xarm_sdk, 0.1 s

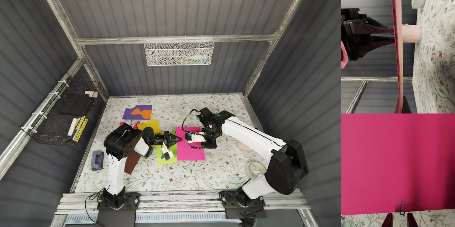R 240 -138 128, 1 14 -99, 100 -7 0, 18. L 287 -13 106, 0 -100 -1, -1 1 -100, 0. Camera -79 23 821, 62 2 -79, -1 -100 -3
right.set_servo_cartesian([240.1, -138.3, 127.8, -179.8, -8.1, 86.0])
right.set_gripper_position(167)
left.set_servo_cartesian([287.2, -12.8, 105.9, -90.6, -0.8, 179.7])
left.set_gripper_position(5)

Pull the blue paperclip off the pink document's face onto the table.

right.set_servo_cartesian([242.5, -137.8, 126.1, -179.9, -8.1, 86.1])
right.set_gripper_position(170)
left.set_servo_cartesian([287.2, -12.8, 105.6, -90.6, -0.9, 179.7])
left.set_gripper_position(0)
